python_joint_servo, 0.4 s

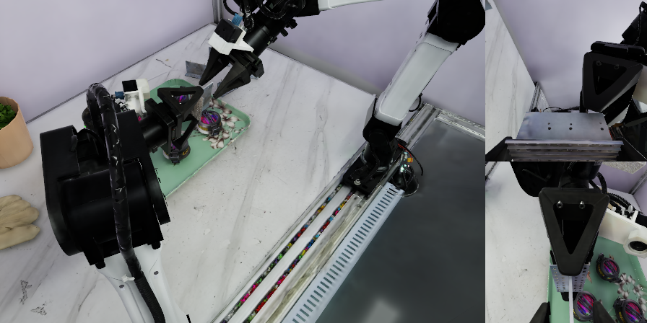R joints 19 79 63 -32 -50 -60, 278 -63 229, 15 86 -49, 96 0 29, 33. L joints -27 107 46 63 67 -75, 288 -23 199, -8 -100 4, -28 6 96, 75. Camera -127 331 648, 43 -51 -75, -76 -65 1
right.servo_j([0.325, 1.386, 1.100, -0.564, -0.864, -1.049])
right.gripper.move(0.033)
left.servo_j([-0.477, 1.867, 0.801, 1.097, 1.162, -1.313])
left.gripper.move(0.075)

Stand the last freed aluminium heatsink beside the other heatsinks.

right.servo_j([0.342, 1.407, 1.062, -0.505, -0.812, -1.021])
right.gripper.move(0.032)
left.gripper.move(0.034)
